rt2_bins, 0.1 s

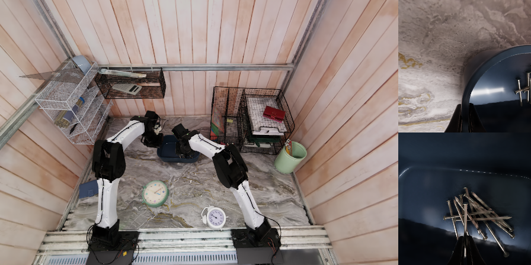R 423 22 41, 31 21 -93, 6 -98 -20, 2. L 461 161 54, 12 -18 -98, -6 -98 18, 5. Camera -119 -63 882, 63 -1 -77, -2 -100 -1

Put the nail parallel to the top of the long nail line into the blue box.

0 128 128 126 128 128 128 255 128 128 128 128 128 128 255
